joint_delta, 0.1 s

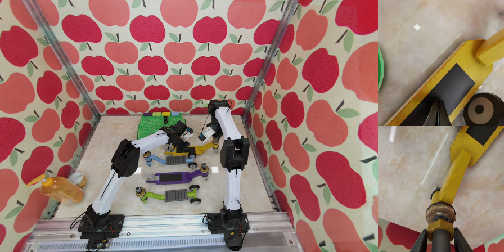R joints 7 123 123 -90 6 -116, 405 -274 149, -1 -11 -99, 85 52 -7, 30. L joints -41 139 116 -42 13 -4, 403 -101 33, 16 -45 -88, -67 -71 24, 0. Camera -142 -90 879, 66 -3 -75, -2 -100 2

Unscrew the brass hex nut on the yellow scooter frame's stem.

R499498495503500484529 L500519495473489499500
